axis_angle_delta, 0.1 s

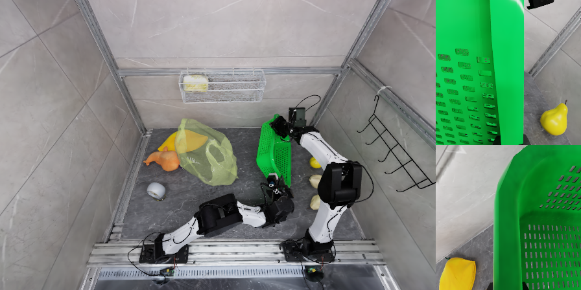R 552 -216 229, 77 30 -56, -24 -68 -69, 16. L 282 -218 146, 96 -27 -3, -21 -81 55, 13. Camera -123 76 883, 64 0 -77, -1 -100 0

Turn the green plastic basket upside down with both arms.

right position: -0.5 -0.8 3.6; rotation: 0.91 -0.41 0.10 15.5; gripper: 1.1
left position: 0.2 0.2 0.9; rotation: 0.95 -0.30 0.06 15.1; gripper: 0.0
